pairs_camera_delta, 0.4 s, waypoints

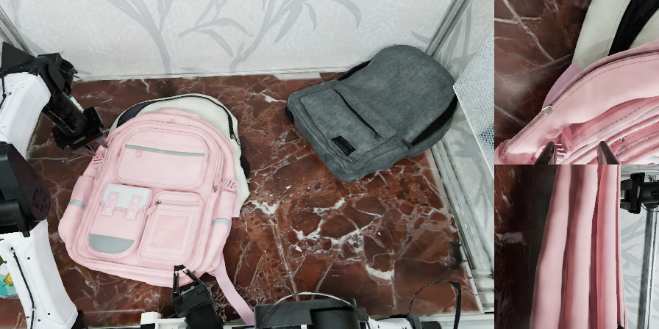R -134 225 706, -47 -70 54, -9 -57 -82, 42. L -361 -40 819, 16 50 85, 84 -52 15, 30. Camera 789, -2 -48 -87

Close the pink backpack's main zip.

R: position x=+0 y=+0 z=+0 grip=-42 | L: position x=+2 y=+49 z=-7 rotation rx=-12.0 ry=+2.0 rz=-3.5 grip=-1
